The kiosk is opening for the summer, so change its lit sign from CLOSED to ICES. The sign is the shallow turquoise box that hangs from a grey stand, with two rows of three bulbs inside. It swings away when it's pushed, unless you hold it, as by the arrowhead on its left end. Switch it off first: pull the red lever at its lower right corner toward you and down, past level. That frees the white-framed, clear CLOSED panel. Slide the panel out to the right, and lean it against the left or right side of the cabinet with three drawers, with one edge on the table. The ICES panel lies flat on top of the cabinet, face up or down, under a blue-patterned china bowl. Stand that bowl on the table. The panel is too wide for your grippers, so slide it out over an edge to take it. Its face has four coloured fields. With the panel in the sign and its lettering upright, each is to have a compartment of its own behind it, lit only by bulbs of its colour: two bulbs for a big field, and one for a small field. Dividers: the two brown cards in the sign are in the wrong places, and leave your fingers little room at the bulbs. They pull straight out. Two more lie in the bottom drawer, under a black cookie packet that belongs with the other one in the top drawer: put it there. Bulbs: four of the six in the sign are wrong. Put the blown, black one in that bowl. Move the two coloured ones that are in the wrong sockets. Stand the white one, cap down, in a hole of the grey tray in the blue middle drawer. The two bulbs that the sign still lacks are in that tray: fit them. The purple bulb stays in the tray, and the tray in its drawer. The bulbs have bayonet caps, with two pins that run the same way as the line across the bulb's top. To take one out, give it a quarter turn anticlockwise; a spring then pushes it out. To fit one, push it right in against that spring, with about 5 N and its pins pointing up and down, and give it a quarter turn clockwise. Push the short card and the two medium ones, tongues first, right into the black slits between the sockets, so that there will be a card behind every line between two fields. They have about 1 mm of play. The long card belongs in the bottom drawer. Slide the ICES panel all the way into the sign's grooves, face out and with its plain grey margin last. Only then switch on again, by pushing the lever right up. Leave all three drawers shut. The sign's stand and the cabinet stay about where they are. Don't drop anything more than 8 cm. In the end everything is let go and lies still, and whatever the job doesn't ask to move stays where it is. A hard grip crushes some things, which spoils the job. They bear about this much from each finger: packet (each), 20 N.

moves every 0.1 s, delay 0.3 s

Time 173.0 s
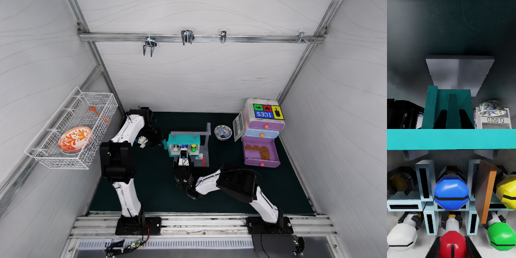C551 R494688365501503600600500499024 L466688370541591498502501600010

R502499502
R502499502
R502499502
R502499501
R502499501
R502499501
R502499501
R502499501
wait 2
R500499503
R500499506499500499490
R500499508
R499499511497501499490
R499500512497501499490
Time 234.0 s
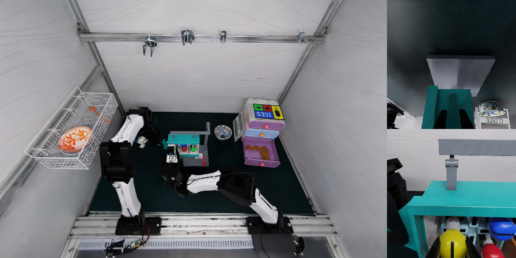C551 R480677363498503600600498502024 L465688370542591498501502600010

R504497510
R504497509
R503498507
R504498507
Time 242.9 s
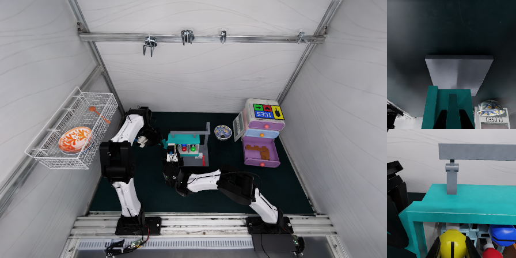C551 R480676365497502600600498503024 L465688371541591499501500600010

R503499503 L500500497
R503499503 L500500497
R503499502 L500500497
R503499503 L500500497
R502499502 L500500497
R502499502 L500500497
R502499502 L500500497
R502499502 L500500497
R502499502 L500500497
R502499502 L500500497
R501499502 L500500497
R502499502 L500500497
R501501498 L500500497
R500503494499502500490 L500500497
R501504491 L500500497
R501505488498503499490 L500500498
R501507486498504499490 L500500498
R501508484498504498490
R501508485498503497490
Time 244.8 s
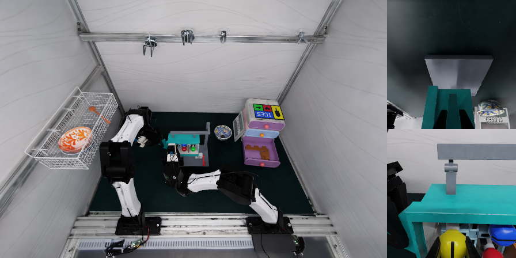C551 R480676365497501600600499503024 L465688371541591499501501600010

R499507487498502496490 L500500506504501500490
R499506490498501495490 L500500508505501500490
R499505491499501494490 L500501507504501500490
R498505493499500494490 L500501507504501500490
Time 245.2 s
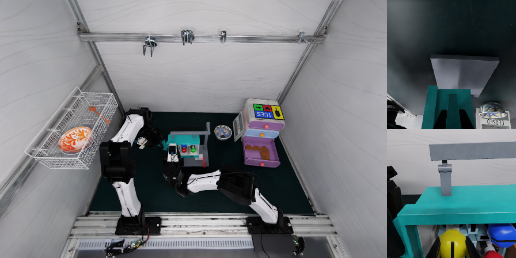C551 R481676364499501600600503501024 L465688369541591495500506600010

R498504493499500495490 L500501507504501500490
R498504493499500495490 L500501507504501500490
R498505493499500496490 L500500507504501500490
R498505492499500496490 L500500506504501500490
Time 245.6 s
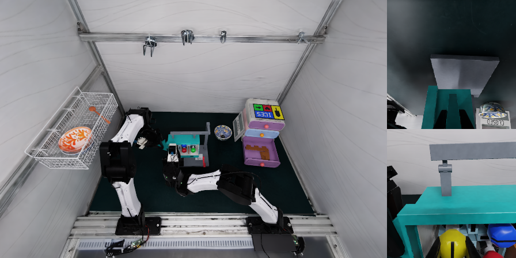C551 R481676364499501600600502501024 L465688369541591495500506600010

R498505491499500496490 L500500504
R498505490499500496490 L500500503
R498505490499500496490 L500500502
R498505491499501496490
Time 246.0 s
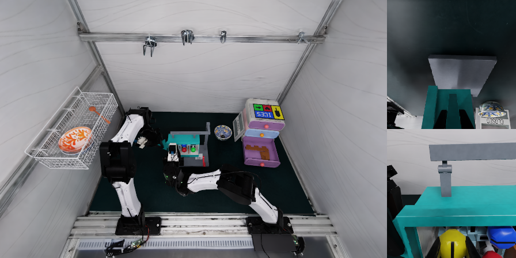C551 R481676365499501600600502501024 L465688370541591497501503600010

R498505491499501496490
R500505493499501497490
R500505494499501497490
R500504496
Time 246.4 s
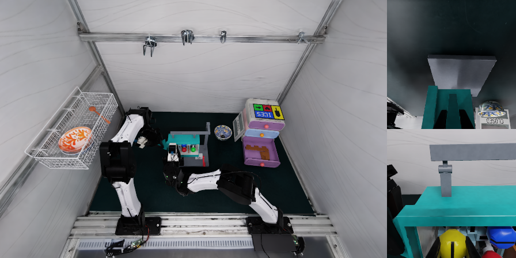C551 R481676365499501600600501501024 L465688370541591497501503600010

R497502499
R494499499500497501490
R493499499500496502490
R494498499500496502490
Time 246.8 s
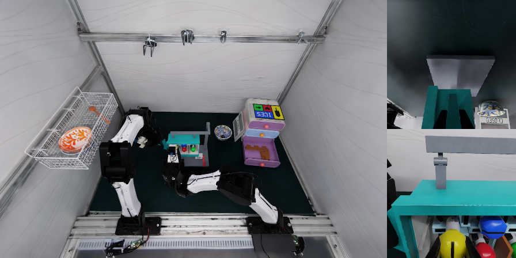C551 R483677364503502600600497497024 L465688370541591498501502600010

R494498499500497502490
R495498499500497502490
R496498499
R498498499
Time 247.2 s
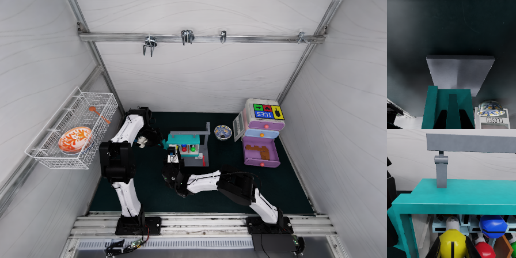C551 R483678364503503600600496498024 L465688370541591498501502600010

R499498500
R500498500
R501498500
R501498500
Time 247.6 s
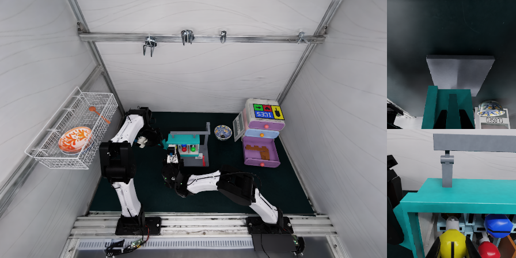C551 R481678363500503600600497500024 L465688370541591498501502600010

R501498500
R501498500
R501498500
R501498500
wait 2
R500497500
R500496501
R499495501501500500490
R499493501
R499494502502499501490
R499494502
R500494503
R500496504
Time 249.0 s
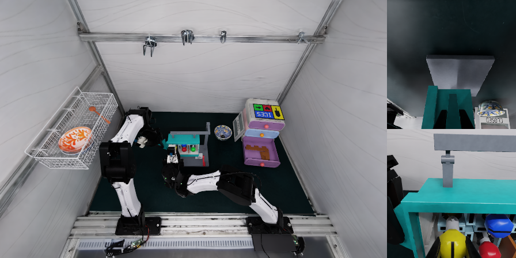C551 R481678363500503600600497500024 L465688370541591498501502600010

R500497505
R501498506
R502498507
R502498508
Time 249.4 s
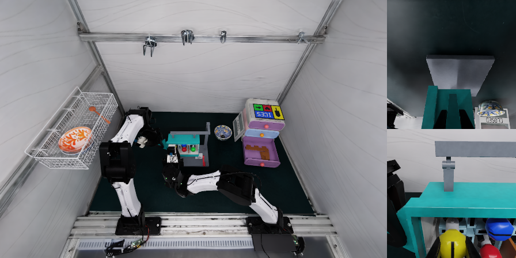C551 R481676363499502600600498501024 L465688370541591498501502600010

R502498509
R502498510
R503498509
R502498508
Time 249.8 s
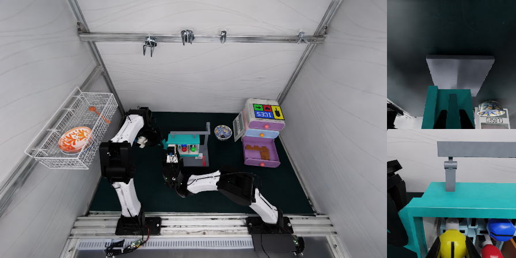C551 R481676363498502600600498502024 L465688370541591498501502600010

R502498507
R502498507
R502498507
R502498506
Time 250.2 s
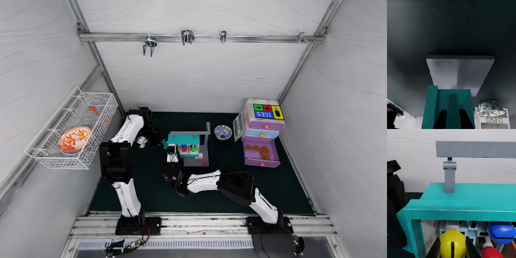C551 R481676364498502600600498502024 L465688371541591498501502600010

R502498506
R502498505 L500501498
R502499504 L500501497
R501499503 L500501497
L500501497
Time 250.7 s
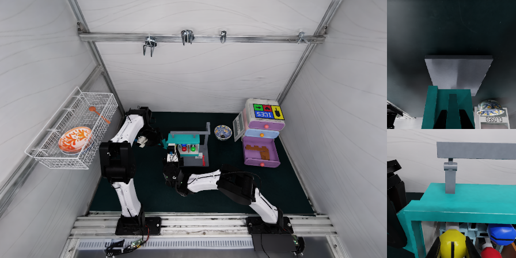C551 R481676365498501600600498502024 L465688371541591499501500600010

R499501498 L500500497
R499500498 L500500497
R499500498 L500500497
L500501497
L500500497
L500500497
L500500497
L500500497
R499501503498499499490 L500501497
R499502507497498499490
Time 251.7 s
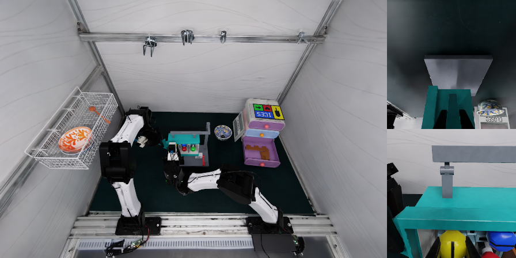C551 R481676366498501600600499502024 L465688371541591499501500600010

R499502509496498499490
R500502512495497499490
R500502511496497499490
R500502513495496499490
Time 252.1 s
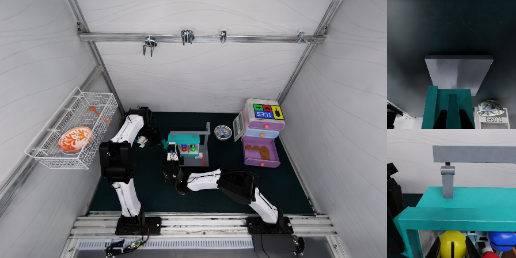C551 R481676366499502600600499501024 L465688371541591499501500600010

R500502514495495498490
R500502513495495498490
R500502511496495497490
R501502510496495497490
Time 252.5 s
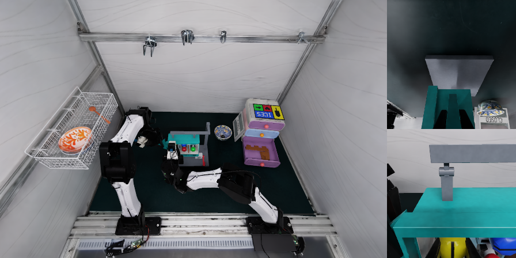C551 R481676367500504600600500500024 L465688371541591499501501600010

R501502508497495497490
R501502507497495497490
R501502507497495497490
R500502506497496497490
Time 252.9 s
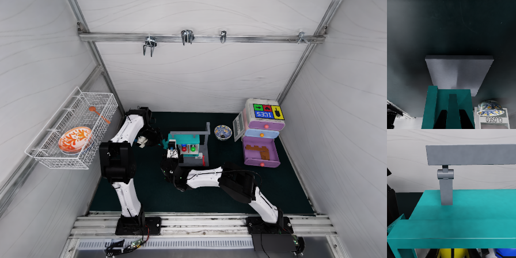C551 R481676369500505600600501500024 L465688371541591499501501600010

R500502504498497498490
R500502504
R500502504
R500502504
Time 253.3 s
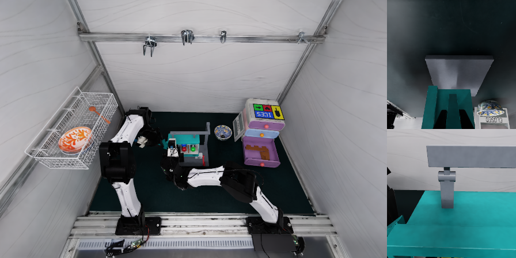C551 R481676370498507600600498502024 L465688371541591499501501600010

R500502504
R500502504
R500502504
R500502504
R500502504
R500502504
R500502504498500523490
R500502504497501546490
R499502503498501542490
R499502504498500529490
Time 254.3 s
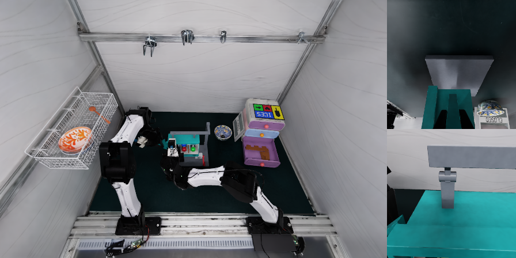C551 R481676370498508600600501502024 L465688371541591499501501600010

R499502504498501538490
R499502504497503554490
R499502504496504569490
R499502504496505577490
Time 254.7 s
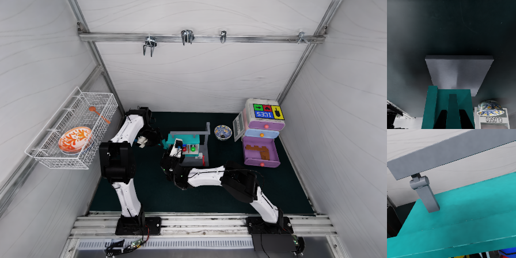C551 R481676370497508600594534500024 L465688371541591499501501600010

R499501504497503559490
R499500505498502539490 L500500502
R499501505497502544490 L500500503
R499501505497503557490 L500500503
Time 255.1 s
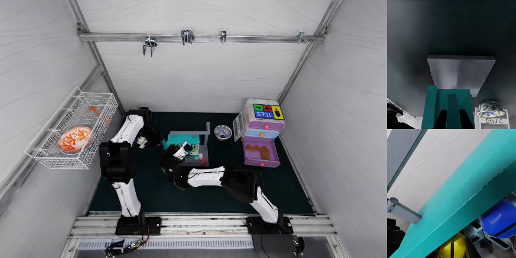C551 R481675369497508600560580495024 L465688370541591498500502600010

R499501503497502547490 L501500503
R500501499498501531490 L500500503
R500502499499500515490 L500500503
R500502499499500507490 L500500503
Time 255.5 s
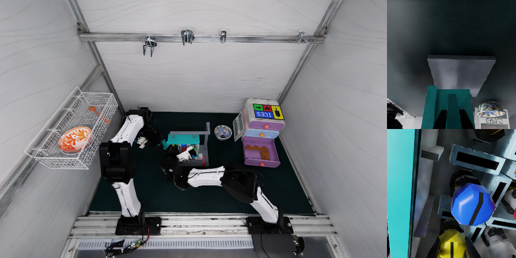C551 R481675369496508600518598492024 L465688370541591498500502600010

R500502499500499503490 L501500503
R500503499 L500500503
R500502499 L500500503
R500502499 L500500502
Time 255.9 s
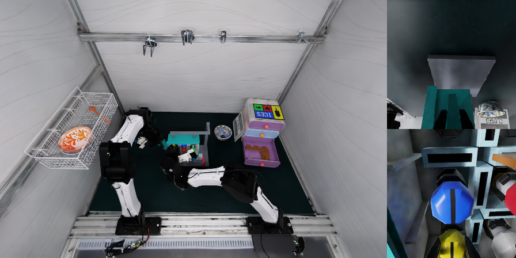C551 R481675369496508600499600492024 L465688370541591498500502600010

R500503499 L500500502
R500502499 L500500502
R500502499 L500500502
R500502499 L500500502
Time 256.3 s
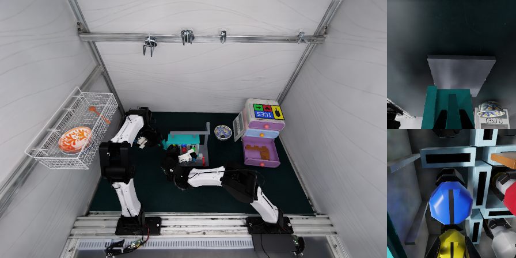C551 R481675369495508600498600492024 L465688370541591498500502600010

R500502499 L500500502
R500502499 L500500502
R500502499 L500500502
R500502499 L500500502
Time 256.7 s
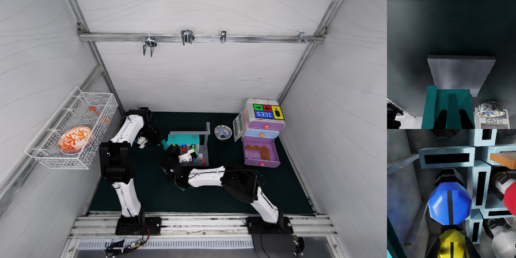C551 R481675369495508600497600492024 L465688370541591498500502600010

R500502499499500499515 L500500502
R500502499499500499515
R500501499500501499511
R501497498
R500496497501502502500
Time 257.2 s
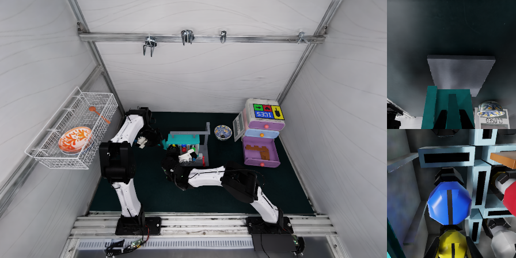C551 R481676369494509599499600491032 L465688370541591498500502600010

R501496498501503502500
R502495492504505502500
R502495485507507502500
R500496474507505502500
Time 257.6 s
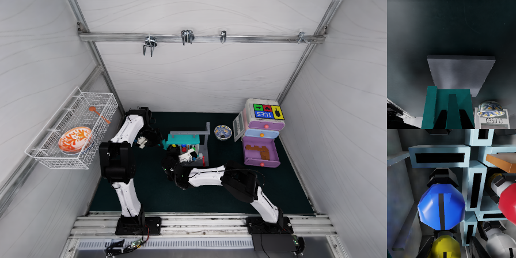C551 R481677370493510599501600490037 L465688370541591498500502600010

R499499465505503502500
R500502462503502501500
R502502464
R503499477
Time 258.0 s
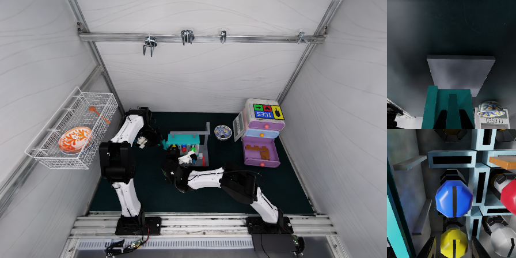C551 R482675366498505600499600495037 L465688370541591498500502600010

R503495488
R514494496501502499500
R525496497500502495500
R537497497500503490500
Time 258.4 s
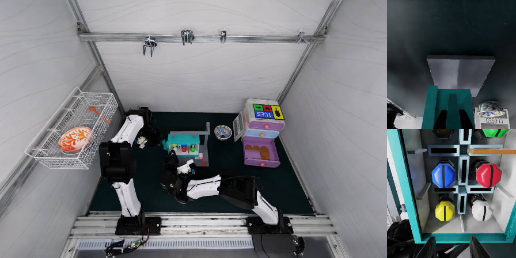C551 R481677356498504600500600496037 L465688370541591498500502600010

R543492497501503489500
R537489498501503492500
R539491500501503491500
R540493500501503489500
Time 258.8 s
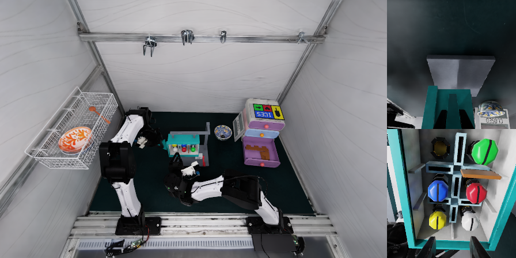C551 R488679354499505600510599495037 L465688370541591498500502600010

R545496499501503487500
R533494500501502491500
R532494500501502491500
R535494499501502490500
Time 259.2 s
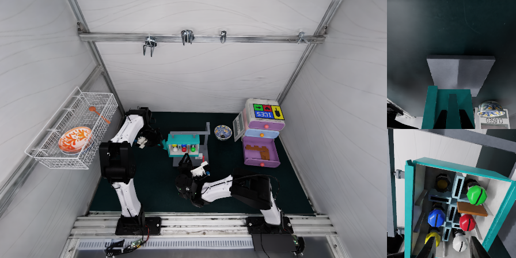C551 R501680353502505600523597494037 L465688370541591498500502600010

R543497498501502487500
R533495499501502491500
R532494499501502491500
R534495499501501490500
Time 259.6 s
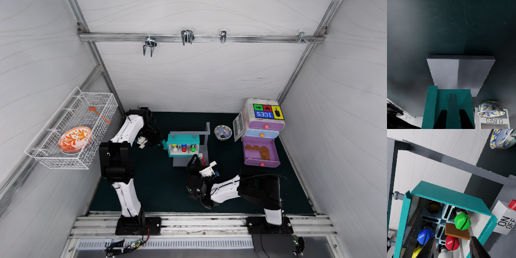C551 R513681352505505600536593493037 L465688370541591498500502600010

R543498498501502487500
R533496500501501490500
R530496502501500490500
R532496503500500489500
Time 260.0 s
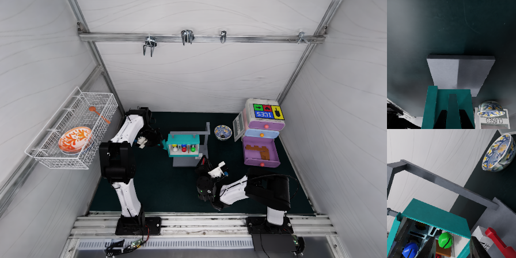C551 R525682351508505600548588492037 L465688370541591498500502600010

R540498504500500487500
R529497503500499491500
R526496506500498491500
R528497509499498489500
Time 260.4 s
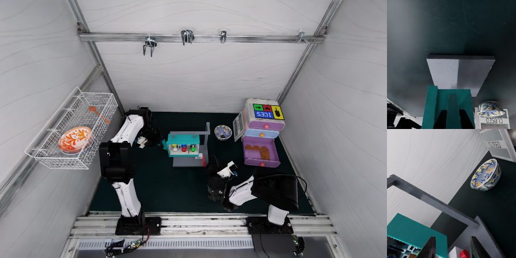C551 R537683351512504599559580489037 L465688370541591498500502600010

R536499512498498486500
R537499515497498486500
R533499518496497485500
R531500520495496485500
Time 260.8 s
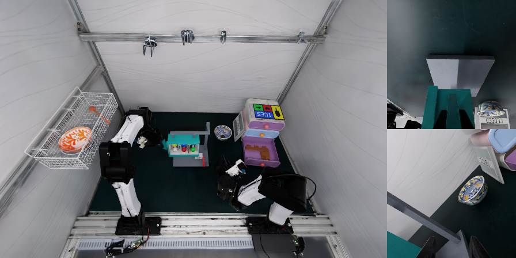C551 R549683353515505599568572486037 L465688370541591498500502600010

R518503513496495488500
R517505513495494487500
R519506515494494486500
R530505520494495484500
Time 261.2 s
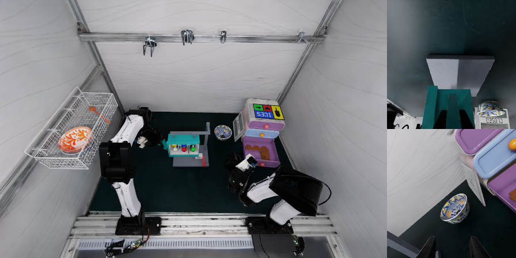C551 R564683359520506598576561480037 L465688370541591498501502600010

R520503514495495488500
R517504514495494487500
R518504516494493486500
R529504520494495485500
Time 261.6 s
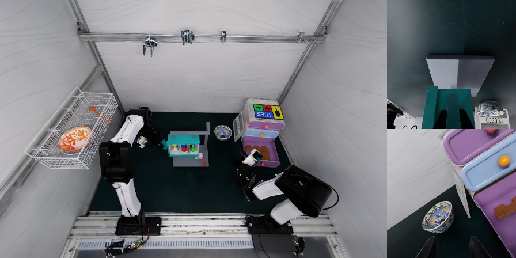C551 R575684365523510597583550476037 L465688370541591498501502600010

R519502515496495489500
R514501515496493488500
R516500518496493487500
R527500523495495485500
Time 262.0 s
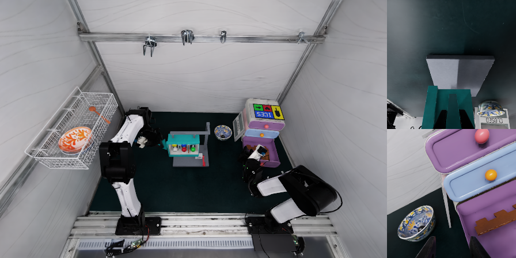C551 R585686370525513596589537472037 L465688370541591498501502600010

R517498520497495489500
R513500520496494489500
R513502520496493489500
R518502521496495489500
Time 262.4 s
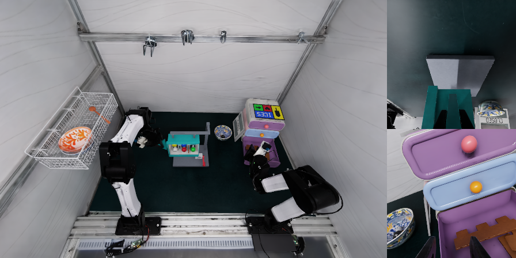C551 R597687375528516595593522469037 L465688370541591498501502600010

R517501519497496490500
R505499514498495493500
R503498512499495494500
R504498511499495495500
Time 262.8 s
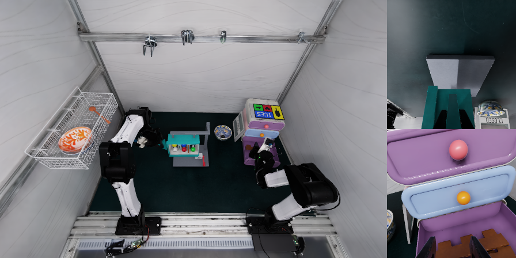C551 R603688378528518594595512470037 L465688370541591498501502600010

R507499512500497495500
R506499511500497496500
R504498511500497496500
R504495510501497497500
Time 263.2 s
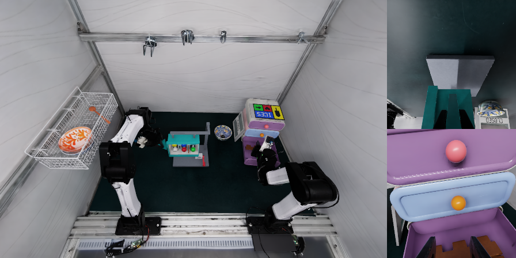C551 R606689381527519594596505471037 L465688370541591498501502600010

R504495511501497497500
R504497510501497497500
R501499508501498498500
R499498507
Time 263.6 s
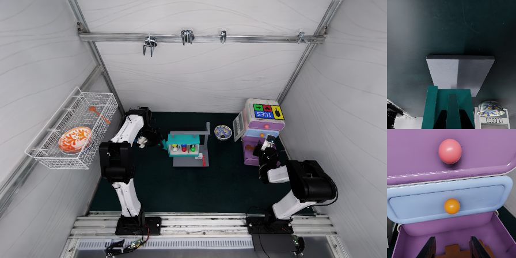C551 R609689382528520594596501472037 L465688370541591498501502600010

R497496506502498500500
R497495506503498500500
R497495506503498500500
R497495506503498500500
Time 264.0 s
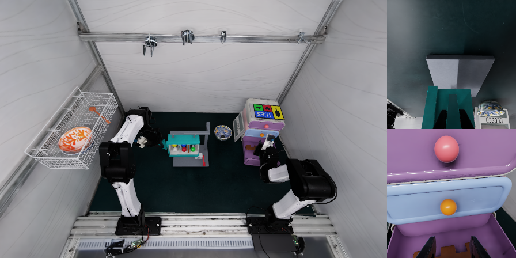C551 R610690383528521594596498472037 L465688370541591498501502600010

R497494506503498500500
R498492504503498501500
R499494503
R500497501
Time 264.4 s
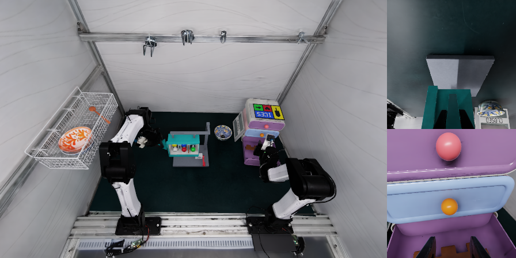C551 R610691384527521594596498473037 L465688370541591498501502600010

R501497500
R501498500
hold
hold
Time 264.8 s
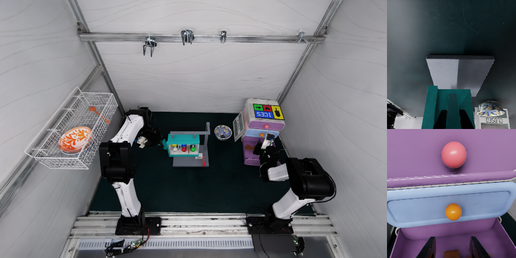C551 R609689385525519595597499475037 L465688370541591498501502600010

R503500508
R505501514
R504503514
R503508512
R502509510
R502509510
